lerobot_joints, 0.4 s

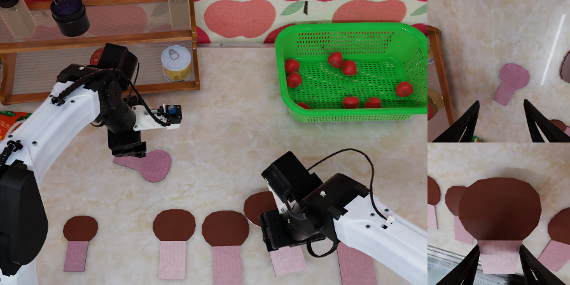R joints 36 84 53 -49 -4 24, 215 -131 79, 9 14 -99, 23 -97 -12, 62. L joints -16 119 98 -58 9 66, 422 158 95, 14 -21 -97, -98 -13 -12, 71. Camera 0 1 848, 48 0 -88, -1 -100 0
{"right_j1.pos": 36.3, "right_j2.pos": 84.4, "right_j3.pos": 53.5, "right_j4.pos": -49.5, "right_j5.pos": -3.5, "right_j6.pos": 23.7, "right_grip.pos": 67, "left_j1.pos": -15.7, "left_j2.pos": 118.6, "left_j3.pos": 98.4, "left_j4.pos": -58.2, "left_j5.pos": 9.1, "left_j6.pos": 66.2, "left_grip.pos": 76}

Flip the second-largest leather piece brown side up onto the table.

{"right_j1.pos": 34.9, "right_j2.pos": 93.9, "right_j3.pos": 49.8, "right_j4.pos": -46.3, "right_j5.pos": -0.9, "right_j6.pos": 35.3, "right_grip.pos": 55, "left_j1.pos": -15.5, "left_j2.pos": 127.8, "left_j3.pos": 107.8, "left_j4.pos": -70.2, "left_j5.pos": -0.4, "left_j6.pos": 89.2, "left_grip.pos": 75}
